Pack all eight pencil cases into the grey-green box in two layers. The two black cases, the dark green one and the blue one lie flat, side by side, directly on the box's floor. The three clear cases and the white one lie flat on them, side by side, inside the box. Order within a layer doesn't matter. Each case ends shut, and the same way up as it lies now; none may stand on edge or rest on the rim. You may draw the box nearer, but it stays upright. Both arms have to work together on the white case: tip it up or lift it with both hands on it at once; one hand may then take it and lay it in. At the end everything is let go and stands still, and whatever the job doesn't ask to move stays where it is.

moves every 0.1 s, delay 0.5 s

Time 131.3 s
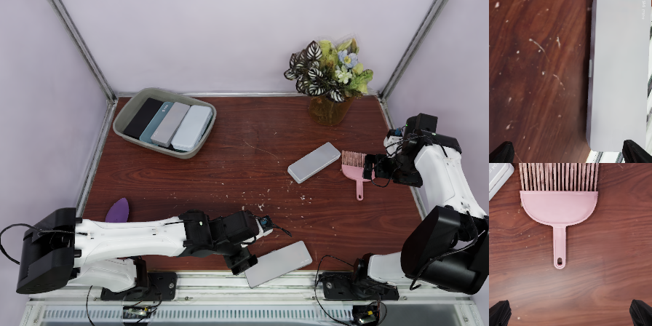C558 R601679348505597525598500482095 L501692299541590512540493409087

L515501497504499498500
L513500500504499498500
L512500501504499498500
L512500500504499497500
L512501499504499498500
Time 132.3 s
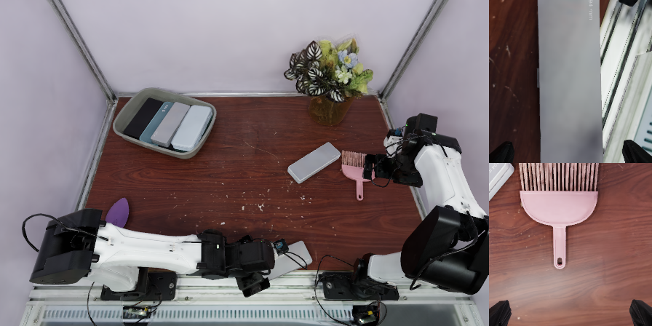C558 R601679348505597525598500482095 L508693289542590511534495406087

L507501506503498498500
L506500505503499498500
L504499504
L503498502
hold
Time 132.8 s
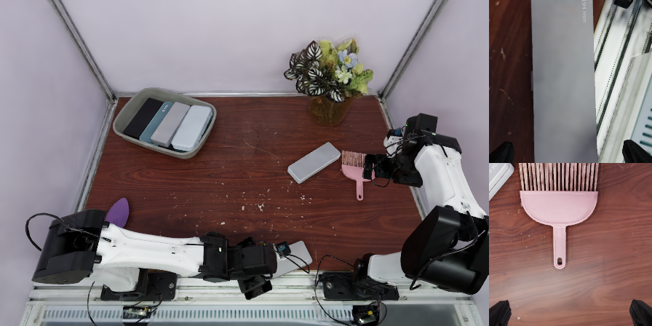C558 R601679348505597525598500482095 L509694287542590511534496406087

hold
hold
hold
L500510500
L500517500
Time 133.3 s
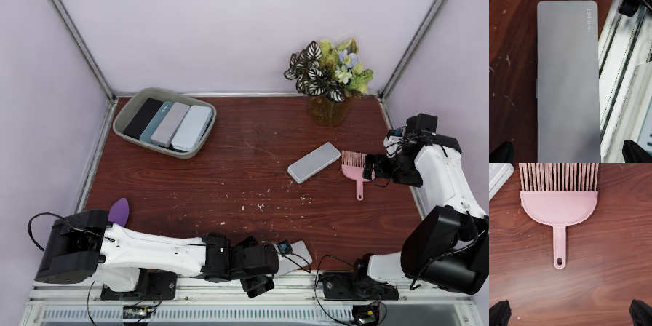C558 R601679348505597525598500482095 L511694289544589514535497406087

L499522500
L495520500
L494519500
L495516500
L494518500
L493518500
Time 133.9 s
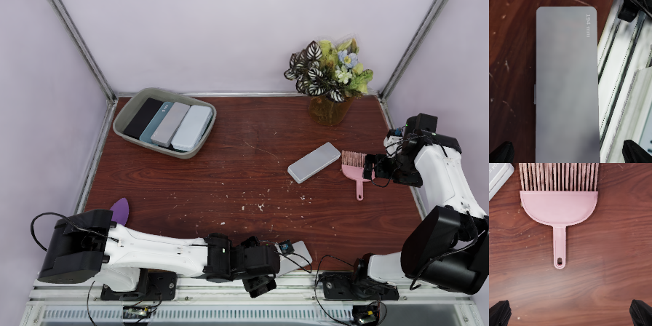C558 R601679348505597525598500482095 L512694289545588514535497407087

L493517500
L493517500
L493516500
L492514500
L492511500
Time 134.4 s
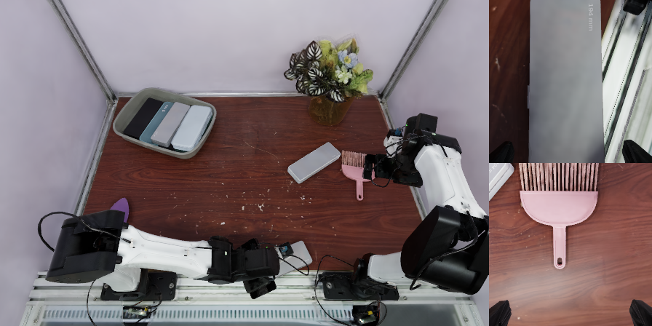C558 R601679348505597525598500482095 L513700289545588514535497407087

L492509500
L492509500
L491510500500500503500
L491508500500500503500
L494505500
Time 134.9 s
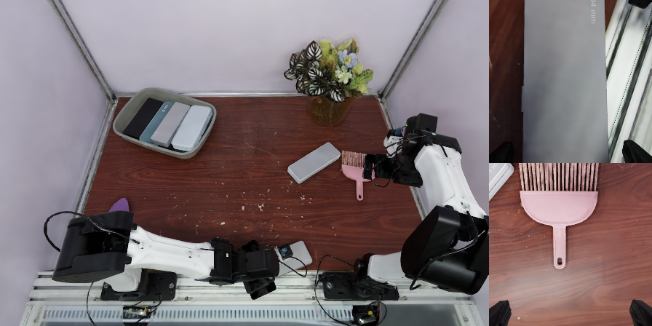C558 R601679348505597525598500482095 L513703289546588514535497407087

L498501500
hold
hold
L500500500500500500462
L500500500500500500462
